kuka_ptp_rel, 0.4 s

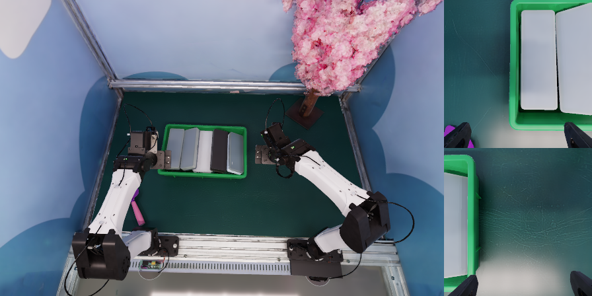R joints 35 88 72 -50 14 30, 323 -142 155, 44 1 -90, -1 -100 -1, 91. L joints -1 70 53 -42 -1 -1, 303 299 153, 52 0 -85, 0 -100 -1, 91. Camera -88 38 989, 46 1 -89, 3 -100 0

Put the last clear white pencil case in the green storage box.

END
